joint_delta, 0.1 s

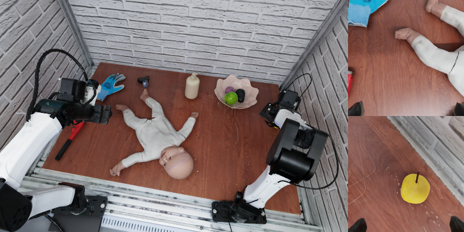R joints -24 101 63 -15 11 16, 394 -520 97, 45 -43 -78, -70 -72 -2, 82. L joints -6 69 61 -47 2 1, 313 257 205, 56 -12 -82, -17 -99 2, 89. Camera -118 -47 846, 56 1 -83, 4 -100 2

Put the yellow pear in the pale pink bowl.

R489502518501526497501 L503506520485467479501
